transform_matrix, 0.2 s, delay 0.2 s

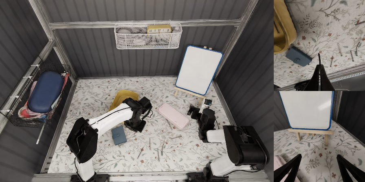R 388 -343 90, 92 -19 -35, -25 -96 -13, 90. L 244 58 103, 1 -3 -100, -47 -88 2, 2. Camera -102 39 890, 62 1 -78, -1 -100 -2
right matrix: 0.313 -0.246 0.917 0.388 -0.205 -0.961 -0.188 -0.343 0.927 -0.130 -0.351 0.090; gripper: 0.090
left matrix: 0.884 -0.467 0.010 0.244 -0.467 -0.884 -0.026 0.058 0.021 0.019 -1.000 0.103; gripper: 0.002

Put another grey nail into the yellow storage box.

left matrix: 0.936 -0.350 -0.023 0.345 -0.350 -0.937 0.002 0.111 -0.022 0.006 -1.000 0.120; gripper: 0.000
